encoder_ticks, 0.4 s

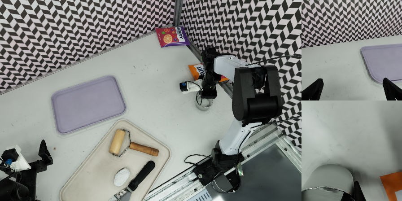R joints -24 99 60 -49 -1 -84, 273 -423 21, 1 -1 -100, 87 -50 1, 5. L joints 3 90 13 69 16 3, 368 282 112, 96 -22 -16, -22 -98 -2, 93. Camera -3 -5 804, 42 -23 -88, -48 -87 -1
1773,3174,2728,1485,2038,1091,5,2086,3069,2194,2834,2228,2084,93

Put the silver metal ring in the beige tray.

1773,3130,2814,1351,2041,1084,0,2086,3069,2194,2834,2228,2084,93
